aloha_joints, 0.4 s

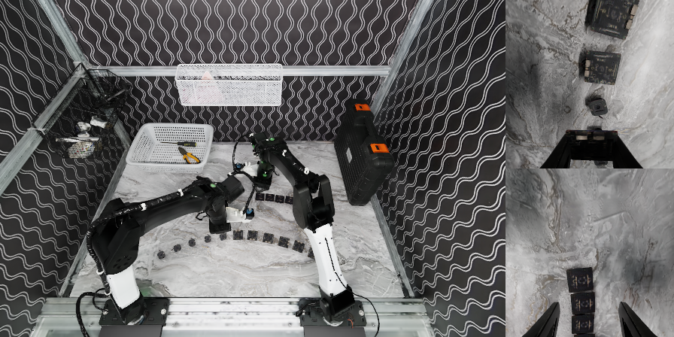R joints 24 135 124 -71 -8 -57, 440 -86 77, 6 17 -98, 99 -16 3, 56. L joints -47 106 81 -59 -1 36, 252 48 83, 6 -5 -100, -99 -15 -5, 37. Camera -125 -62 879, 63 0 -78, 0 -100 0
[-0.818, 1.858, 1.405, -1.033, -0.010, 0.628, 0.40, 0.425, 2.361, 2.161, -1.236, -0.132, -0.987, 0.61]

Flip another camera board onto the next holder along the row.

[-0.833, 1.930, 1.447, -1.105, -0.055, 0.613, 0.34, 0.442, 2.415, 2.181, -1.293, -0.078, -1.036, 0.61]
